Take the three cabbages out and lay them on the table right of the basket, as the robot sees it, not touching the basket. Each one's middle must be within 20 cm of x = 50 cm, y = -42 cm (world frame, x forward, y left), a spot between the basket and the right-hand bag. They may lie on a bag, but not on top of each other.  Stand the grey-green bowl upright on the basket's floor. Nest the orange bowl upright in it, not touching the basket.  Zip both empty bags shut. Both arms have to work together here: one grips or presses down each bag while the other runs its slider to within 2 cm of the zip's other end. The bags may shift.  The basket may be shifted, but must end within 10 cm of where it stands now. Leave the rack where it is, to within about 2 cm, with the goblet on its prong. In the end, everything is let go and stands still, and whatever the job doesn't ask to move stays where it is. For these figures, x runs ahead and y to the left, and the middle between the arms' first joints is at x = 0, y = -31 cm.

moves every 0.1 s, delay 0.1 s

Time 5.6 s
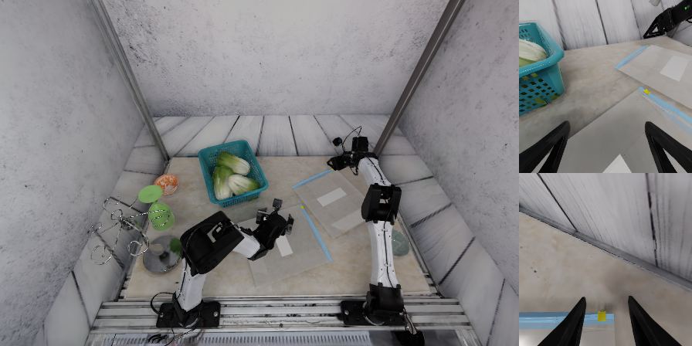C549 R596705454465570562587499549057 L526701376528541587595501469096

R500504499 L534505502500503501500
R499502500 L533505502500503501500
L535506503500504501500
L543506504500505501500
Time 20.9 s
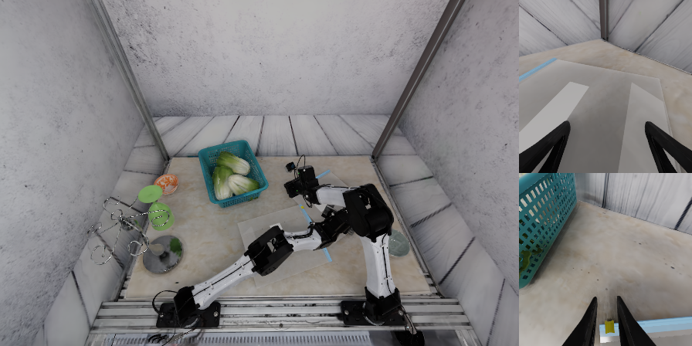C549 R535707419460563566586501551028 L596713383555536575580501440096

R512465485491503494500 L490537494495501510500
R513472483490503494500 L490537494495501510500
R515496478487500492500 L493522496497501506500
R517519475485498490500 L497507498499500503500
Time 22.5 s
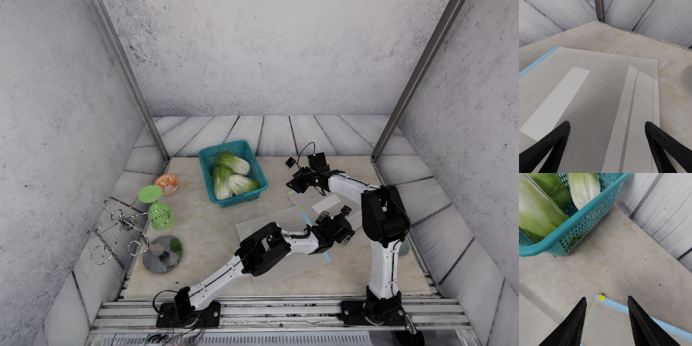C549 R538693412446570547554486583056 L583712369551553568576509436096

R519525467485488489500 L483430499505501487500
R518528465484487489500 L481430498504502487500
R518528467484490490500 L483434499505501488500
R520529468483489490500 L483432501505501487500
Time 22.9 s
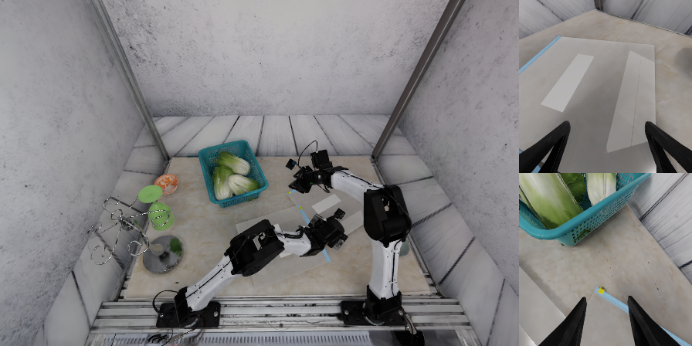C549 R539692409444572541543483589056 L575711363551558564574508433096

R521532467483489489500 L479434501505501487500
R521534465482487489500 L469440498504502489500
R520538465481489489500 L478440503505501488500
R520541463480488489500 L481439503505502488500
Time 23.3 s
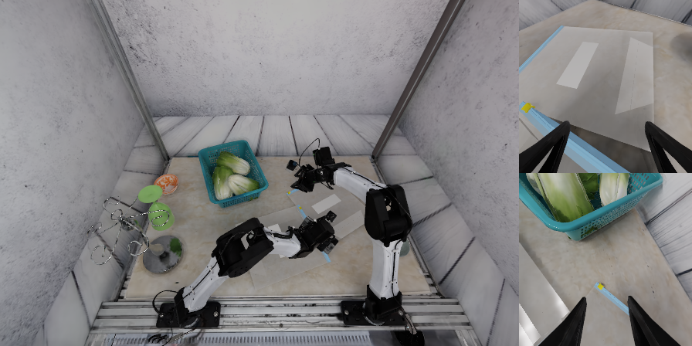C549 R540691408443574535530479593056 L563709358551562559572507431096

R520541461479488488500 L479442500505503488500
R521540460479486488500 L471447496504503490500
R520537462480489489500 L480447501505502489500
R521537460479489489500 L481448502505502489500
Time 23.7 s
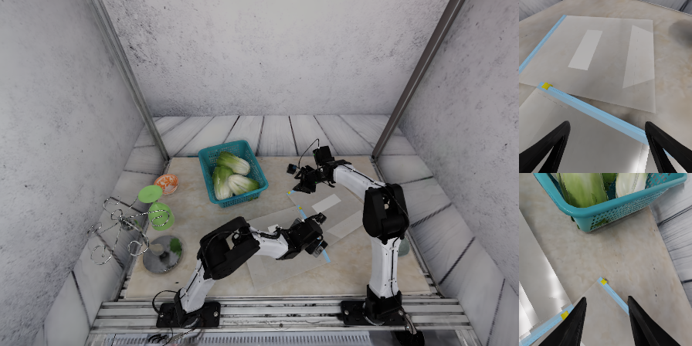C549 R542693406444578528516477596056 L553707354552566554569506428096

R521537458479488489500 L478452499505503490500
R521537458479486489500 L469457495503503492500
R521536459479489490500 L478456500505502491500
R521535458478488490500 L479458500504502492500
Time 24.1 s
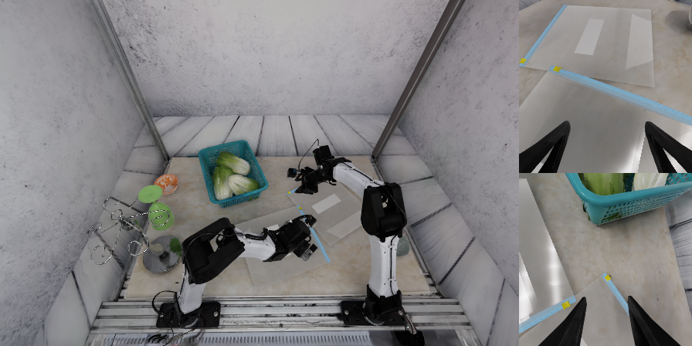C549 R543695404446581521502477597056 L542706349552569550566504425096

R521534457478487489500 L476462498504503493500
R521534456478486488500 L467467494503504494500
R521533456478489489500 L476466498504503493500
R522534454478488488500 L478470498504503493500
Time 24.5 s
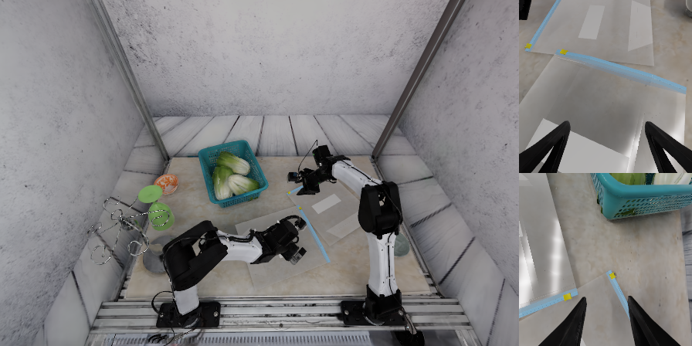C549 R544697402448584513488477597056 L531706344552573544563502423096

R523535455478486487500 L478474497503504494500
R523535456478485487500 L475478497503504495500
R523536457478486486500 L482484501504503494500
R523535455477487486500 L492491504505503493500
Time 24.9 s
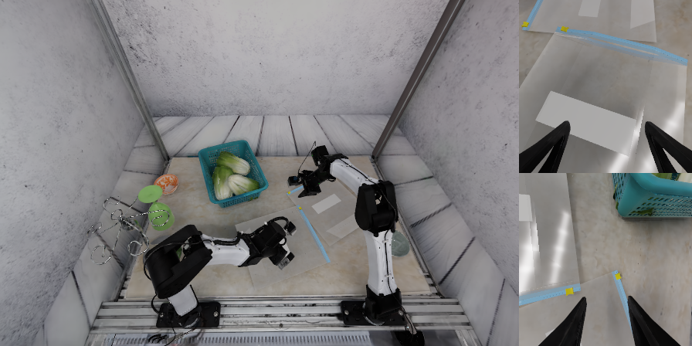C549 R544700401450587507474477594056 L522708340550577539561501421096

R522530456478491488500 L500499507506502492500
R521527457478495489500 L507502512508501490500
R520524458478498490500 L512499515509500489500
R519523460478500491500 L509499513507499491500
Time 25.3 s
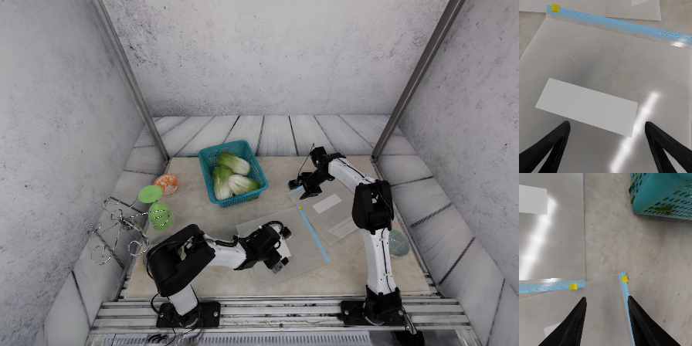C549 R546702400453588503466479592056 L523714340554574540558501419096

R519522461478501491500 L503499508504498494500
R519522462478501491500 L498499505502498497500
R516520463479501492500 L495499503
R514513466482501494500 L494499502
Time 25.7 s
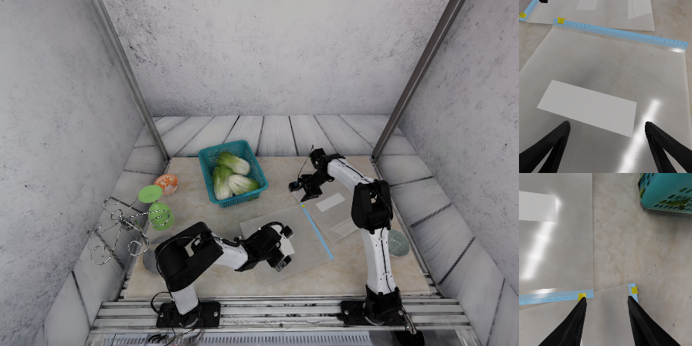C549 R547706397457590498465486593056 L524714341557571541558501418096

R511505471485501495500 L489506499498498502500
R509501475488500497500 L485511496497498504500
R506500479490500498500 L482515494496498506500
R504500483492500499500 L480518492495498507500
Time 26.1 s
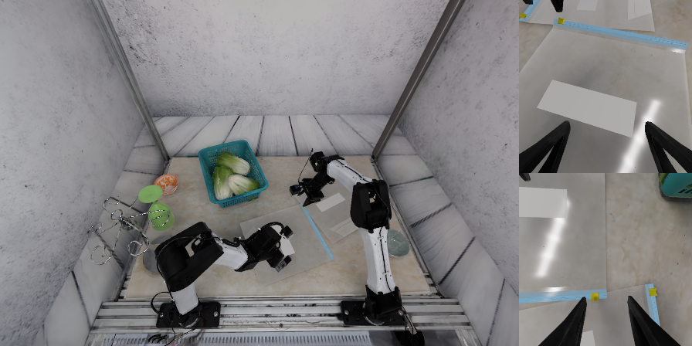C549 R550708393460591490466495594056 L524714341557571542558501418096

R502499487494500499500 L479519492494498508500
R501499491496500499500 L478521491493498509500
R500500495 L476523489493498510500
R499499498 L474525488492498511500
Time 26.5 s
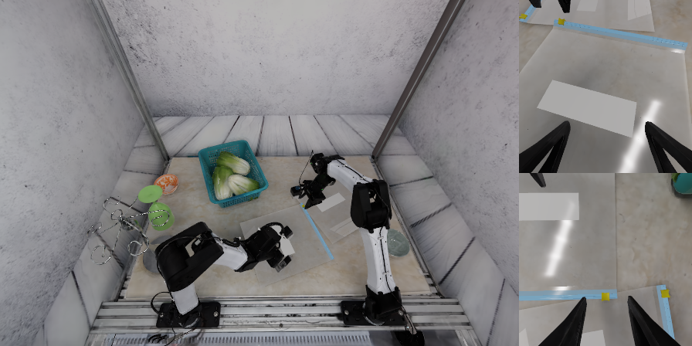C549 R550708390461591486466499594056 L524714341557571542558501418096

L473528487491498511500
L472529486491498512500
L472529486491498512500
L472529486491498512500
L472529486491498512500
L472528486491498512500
L472528486491498512500
L472529486491498512500
L472529486491498512500
L472528486491498512500
R501502502501500501478 L472528486491498512500
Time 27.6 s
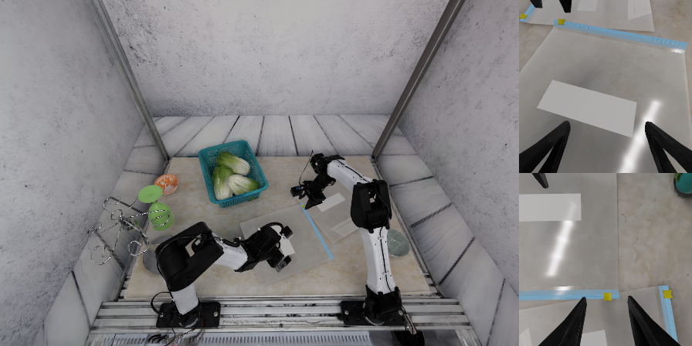C549 R550708390461591486466500594052 L524714341557571542558501418096

R503505504500499501478 L472528486491498512500
R502504503500499501488 L472529486491498512500
R502506504 L472529486491498512500
R503509505500498501500 L472528486491498512500
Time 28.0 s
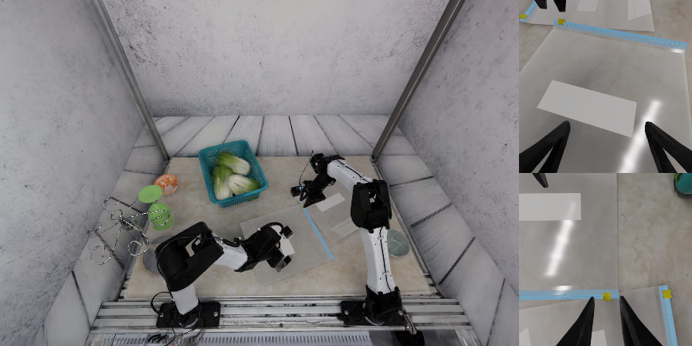C549 R550708390461591486465499594035 L524714341557571542558501418096

R503510506 L472529486491498512500
R503511505 L472529486491498512500
R502512504 L472529486491498512500
R501512504 L472528486491498512500
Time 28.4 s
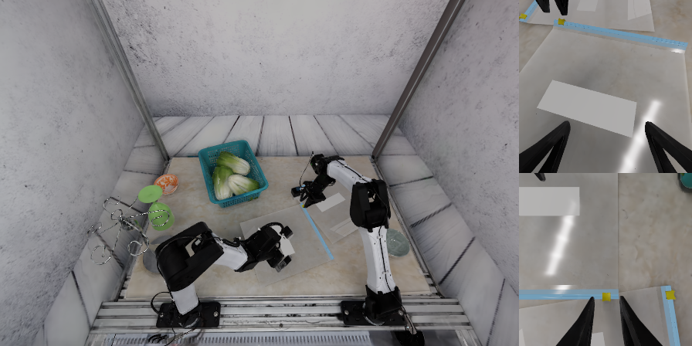C549 R551710391461591486464499593035 L524714341557571542558501418096

R500513504 L472528486491498512500
R501515502 L472528486491498512500
R501516500 L472528486491498512500
R502516498498499500500 L472529486491498512500
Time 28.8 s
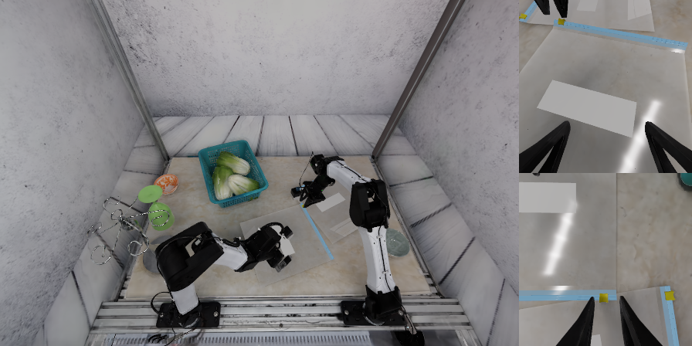C549 R551711392461591487464498593035 L524714341557571542558501418096

R502516498 L472529486491498512500
R502515498497499499500 L472528486491498512500
R503516498497500499500 L472528486491498512500
R503516498 L472528486491498512500
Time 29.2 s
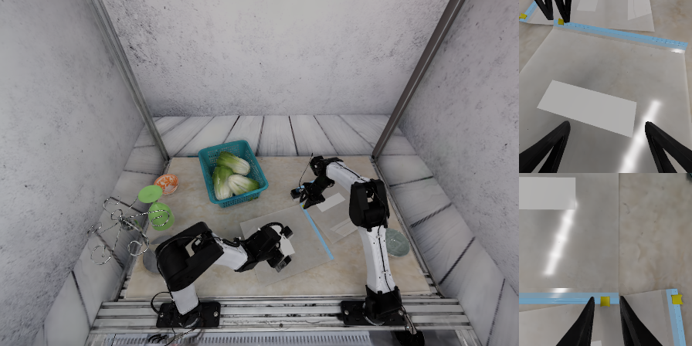C549 R551713391461591485464500593035 L524714341557571542558501418096

R503515498 L472529486491498512500
R502517498 L472528487491498512500
R503519498 L472529486491498512500
R500500500500500500500 L472528486491498512500
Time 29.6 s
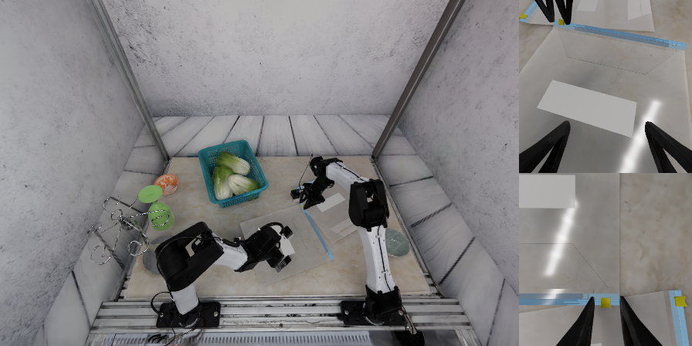C549 R551714391461591485464500593035 L524714341557571542558501418096

L472528486491498512500
L472529486491498512500
L472529486491498512500
L472529487491498512500
R500499500 L472528486491498512500
L472528486491498512500
L472529486491498512500
L472528486491498512500
L472529486491498512500
L472529486491498512500
L472529486491498512500
L472528486491498512500
L472529486491498512500
L472529486491498512500
L472528486491498512500
R500500500500500500473 L472528486492497513500
R500500500500500500473 L472528486493497513500
R501499497500500500486 L471529487493497513500
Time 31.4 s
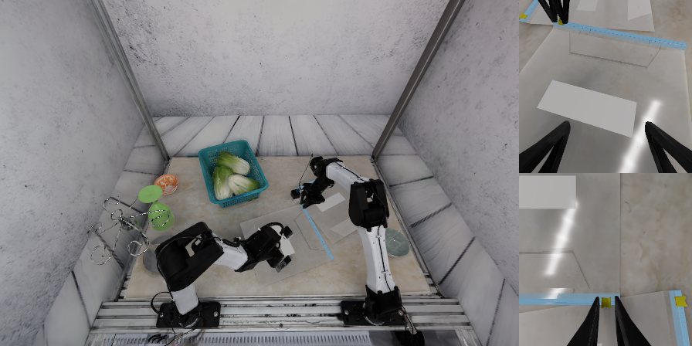C549 R551713391461591485464500593011 L524714342557571542558501419096

R503499493 L471529488493497514500
R506498483 L471529487493497513500
R510498472 L471528487493497513500
R514498462 L471528487493497513500
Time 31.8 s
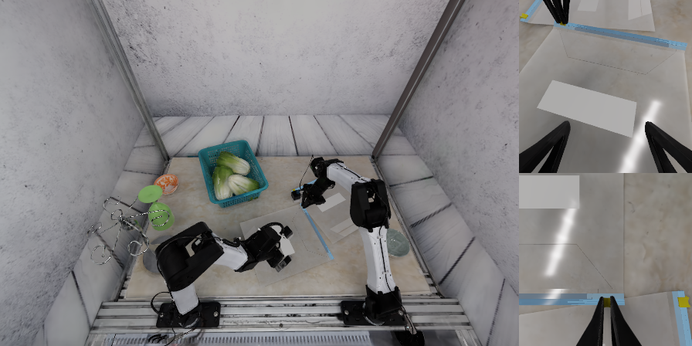C549 R552713388461591485464500593011 L524714341557570542558501418096

R516498457 L471529487493497513500
R513498466 L471529487493498513500
R513498465 L471529487493497513500
R515498462 L471528487493497513500
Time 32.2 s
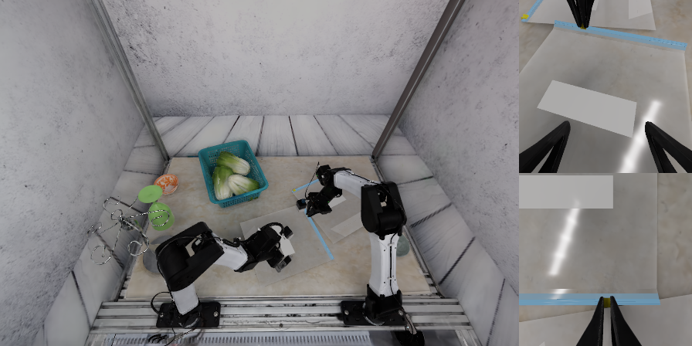C549 R556713377461591486464500593011 L524714341557570542558501418096

R513498466 L471528487493497514500
R514498465 L471529487493497514500
R515498462 L471529488493497514500
R514498465 L471528488493497514500
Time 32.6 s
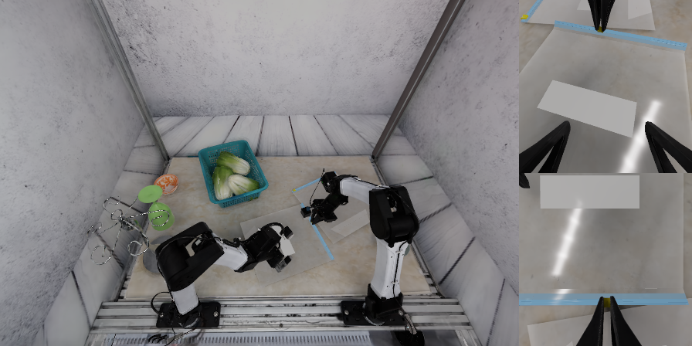C549 R560713367461591486465500594011 L525714341558570542558501418096

R514498463 L471529488493497514500
R515498460 L470529488493497514500
R514498465 L470529488493497514500
R515498463 L470529488493497514500
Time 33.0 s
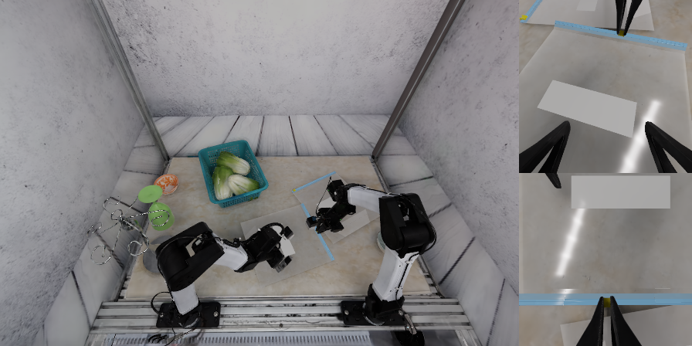C549 R565713355461591486465500594011 L525714341558570541557501418096

R515498461 L469529489493496514500
R514498464 L469529489492496514500
R515498463 L469529489492496514500
R516498461499497500500 L469529489493496514500
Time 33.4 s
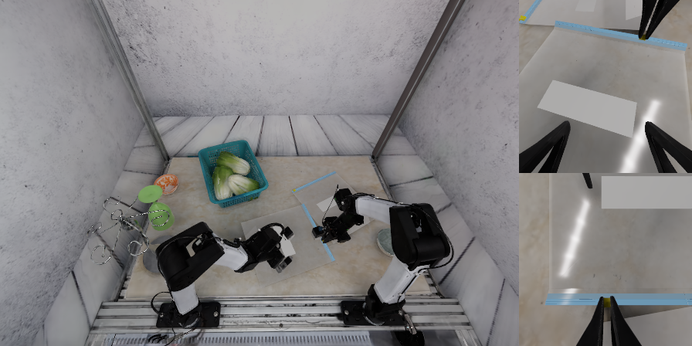C549 R568713345460591486466500594011 L525714341558570541556501417096

R515498465 L469529489493496514500
R514498466499497499500 L468529490493496514500
R513498467499497499500 L467529490492495514500
R513498466499497499500 L467529490492495515500
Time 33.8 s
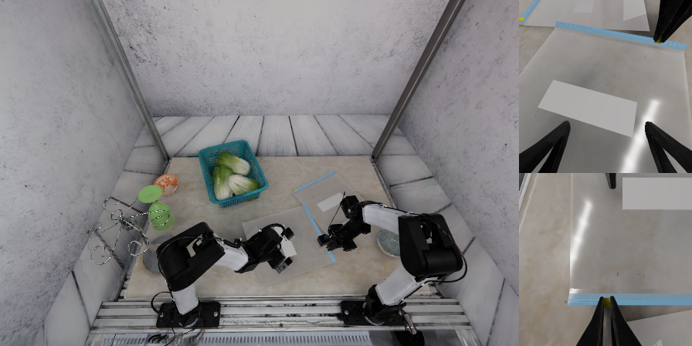C549 R571713338460590486467500594011 L526713340559570541556501417096

R512498469499496499500 L466529491493495515500
R510498476499496499500 L466529491493495515500
R509499478499496499500 L465530491493494515500
R509499479499496499500 L465530491492494515500
